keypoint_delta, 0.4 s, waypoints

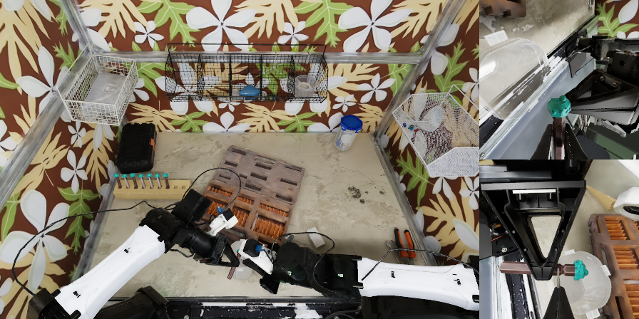R 20 709 219, -78 55 31, 36 -1 93, 2. L -17 700 219, 76 59 -27, 55 -80 -22, 10. Camera 885, 0 78 63, 100 0 0

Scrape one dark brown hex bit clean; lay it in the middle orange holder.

R499501500502500504499500496 L498502495495507500506490495
